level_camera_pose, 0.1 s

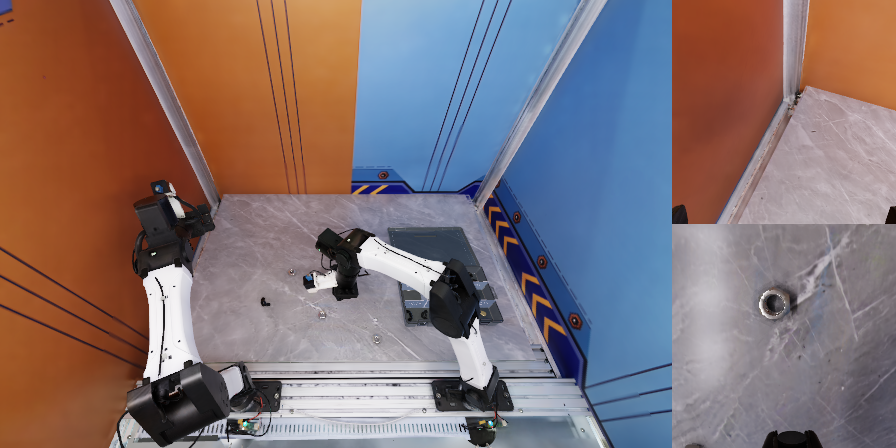R 9 777 372, -17 98 -9, -9 7 99, 15. L -401 536 481, -35 43 84, 92 1 38, 95. Camera 875, 0 76 65, 100 0 0
R502694343483598491491507599015 L400634370465543584592501538095

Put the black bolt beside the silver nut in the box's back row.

R509690348481598498490500599000 L400634370465543583592501538095
